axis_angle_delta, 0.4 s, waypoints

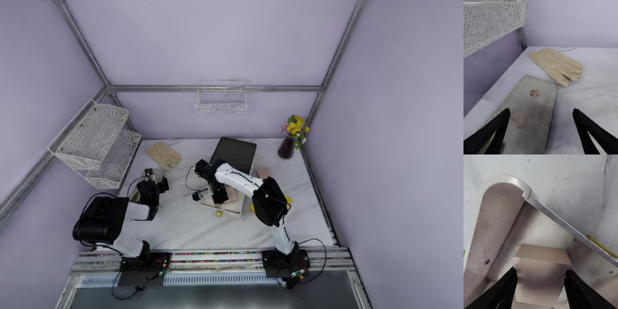R 259 -9 98, 0 -2 -100, 94 33 0, 61. L 372 344 75, 88 31 -37, 28 -95 -11, 95. Camera -122 -59 891, 63 -2 -77, -2 -100 1

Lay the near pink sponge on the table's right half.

right position: -0.7 -0.2 0.7; rotation: -0.68 0.61 -0.39 2.1; gripper: 2.1
left position: 0.0 0.0 0.0
